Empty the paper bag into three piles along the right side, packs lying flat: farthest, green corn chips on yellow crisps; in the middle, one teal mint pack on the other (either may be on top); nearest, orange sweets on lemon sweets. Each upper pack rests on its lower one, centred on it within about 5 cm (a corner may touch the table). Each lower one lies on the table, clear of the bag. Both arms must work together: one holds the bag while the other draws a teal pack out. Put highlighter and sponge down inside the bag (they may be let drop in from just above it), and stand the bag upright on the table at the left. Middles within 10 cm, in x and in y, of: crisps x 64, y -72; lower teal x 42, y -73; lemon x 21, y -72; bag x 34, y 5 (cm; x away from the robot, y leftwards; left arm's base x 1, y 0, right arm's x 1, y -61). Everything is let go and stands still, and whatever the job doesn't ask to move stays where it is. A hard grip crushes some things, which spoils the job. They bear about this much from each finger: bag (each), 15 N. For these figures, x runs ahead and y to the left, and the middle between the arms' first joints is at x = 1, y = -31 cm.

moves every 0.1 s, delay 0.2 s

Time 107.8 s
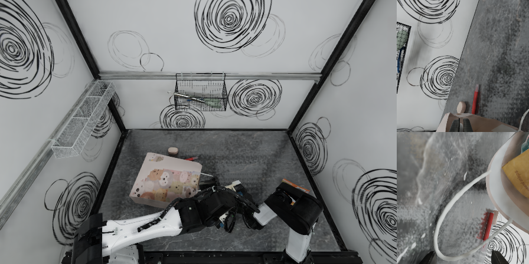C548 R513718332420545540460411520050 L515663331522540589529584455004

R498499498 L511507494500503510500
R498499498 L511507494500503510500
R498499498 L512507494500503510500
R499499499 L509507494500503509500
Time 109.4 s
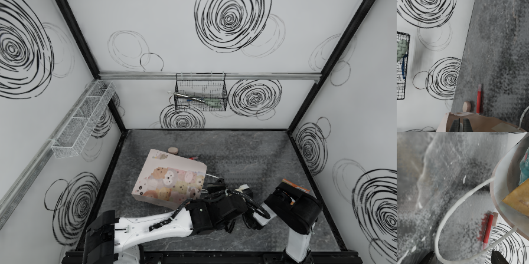C548 R512718331419545538460410520050 L520663329519540590520588457004

L499505499
L499505499
L499505500
L499505500
L499505500
L499505499
L499505500
L489503502498499495500
L480502504497497489500
L471502506496496483500
L467501508494495479500
L465502508494497478500
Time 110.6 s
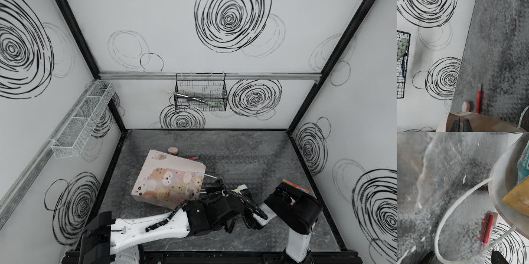C548 R512718331419544538460410520050 L517663329521539590524587457004

L464502508494499477500
R505487496500500500506 L477502505496501483500
R508476494499499500506 L492501502497502489500
R509478493 L504498500499502493500
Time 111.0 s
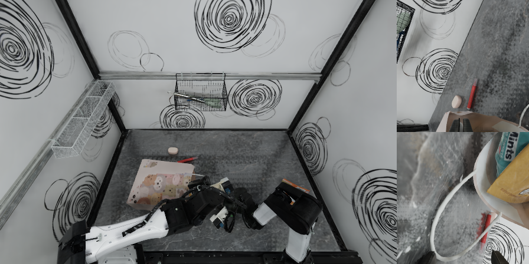C548 R512717331419543539461410518051 L504664332523540589542578454004

R509487485498494500500 L506498499500502495500
R509503479495491499500 L505497499500501495500
R509508476495489499500 L505497499500501495500
R508505481496491500500 L504497499500501495500
